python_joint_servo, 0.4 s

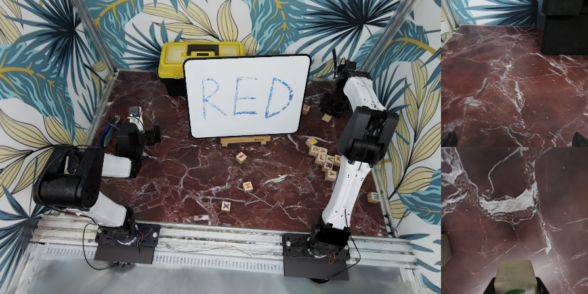R joints -10 133 116 -60 5 17, 495 -402 59, 18 -11 -98, -47 -88 2, 29. L joints 0 89 20 46 -7 -1, 381 318 85, 91 10 -39, 10 -99 -2, 93. Camera -116 2 841, 49 2 -87, 6 -100 1
right.servo_j([-0.171, 2.323, 2.030, -1.055, 0.079, 0.304])
right.gripper.move(0.029)
left.servo_j([-0.002, 1.547, 0.345, 0.810, -0.114, -0.023])
left.gripper.move(0.093)

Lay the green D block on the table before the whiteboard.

right.servo_j([-0.173, 2.290, 2.037, -1.064, 0.073, 0.295])
right.gripper.move(0.000)
